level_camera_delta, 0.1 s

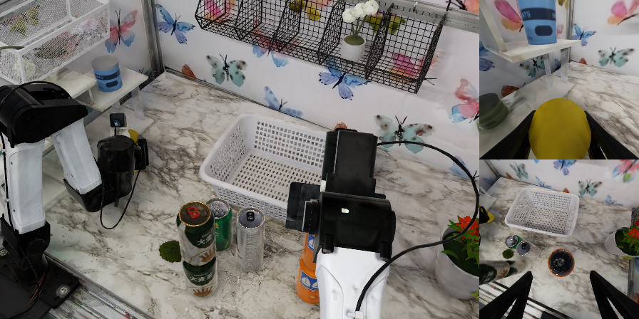R 143 536 457, 12 72 68, 98 0 -18, 87. L -282 741 858, -12 16 98, 99 4 12, 66. Camera 823, 0 69 73, 100 0 0

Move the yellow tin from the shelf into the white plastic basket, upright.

R500500500500500500501 L504499498505497497485
